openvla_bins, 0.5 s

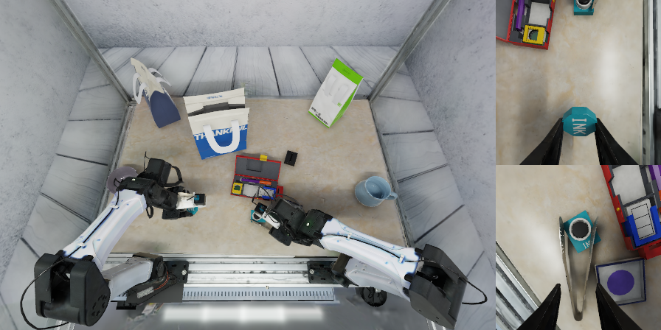R 103 215 786, -25 26 93, 51 -78 36, 47. L -202 150 781, 43 38 82, 0 91 -42, 40. Camera 850, 0 -43 -90

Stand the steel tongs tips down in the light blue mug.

127 129 130 128 128 128 133 128 128 128 128 128 128 0
